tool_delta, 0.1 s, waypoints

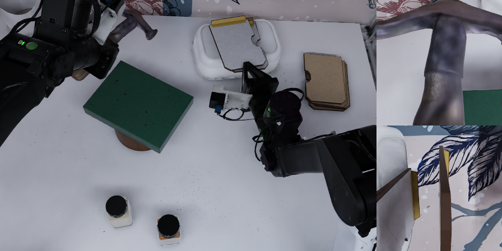R 169 697 510, -24 6 97, 0 -100 6, 5. L -144 587 475, 20 71 68, 85 22 -48, 31. Camera 833, 4 89 45, 100 -4 0

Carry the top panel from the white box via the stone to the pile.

R543538472496520498495 L500500499500500500470
